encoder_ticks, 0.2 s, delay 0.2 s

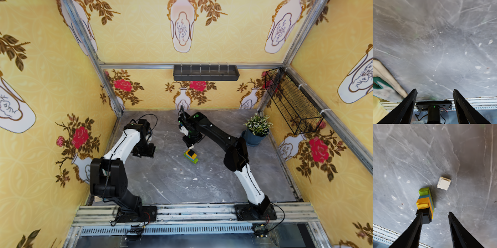R joints 42 137 133 -82 -1 3, 357 15 107, 7 5 -100, 63 -78 0, 49. L joints -6 91 71 -71 0 -1, 271 276 117, -2 0 -100, -9 -100 1, 67. Camera -133 58 885, 64 -1 -77, -2 -100 0
2523,3605,3565,1113,2042,2079,49,1976,3087,2860,1244,2047,2036,67

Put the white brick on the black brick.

2504,3618,3488,1245,2059,2200,46,1976,3087,2860,1244,2047,2036,68
